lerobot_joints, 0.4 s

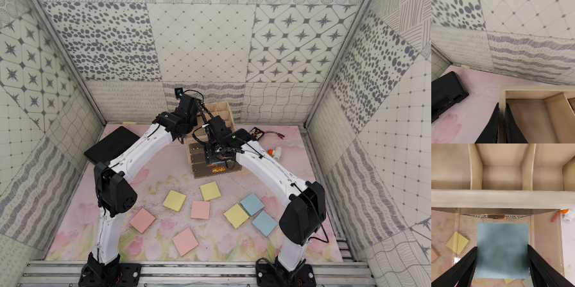R joints 37 101 99 -58 14 20, 373 -74 217, 51 10 -85, 21 -98 2, 74. L joints -34 125 129 -44 -40 -27, 531 80 273, 83 20 -52, 22 -97 -1, 10. Camera -114 -55 872, 64 0 -77, 0 -100 1
{"right_j1.pos": 37.5, "right_j2.pos": 101.1, "right_j3.pos": 99.1, "right_j4.pos": -58.3, "right_j5.pos": 14.2, "right_j6.pos": 20.2, "right_grip.pos": 80, "left_j1.pos": -34.0, "left_j2.pos": 124.8, "left_j3.pos": 128.6, "left_j4.pos": -44.3, "left_j5.pos": -40.0, "left_j6.pos": -27.2, "left_grip.pos": 10}

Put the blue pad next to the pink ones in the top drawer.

{"right_j1.pos": 36.4, "right_j2.pos": 104.9, "right_j3.pos": 97.7, "right_j4.pos": -54.7, "right_j5.pos": 11.7, "right_j6.pos": 19.8, "right_grip.pos": 36, "left_j1.pos": -34.4, "left_j2.pos": 124.7, "left_j3.pos": 128.6, "left_j4.pos": -44.3, "left_j5.pos": -39.9, "left_j6.pos": -27.2, "left_grip.pos": 4}
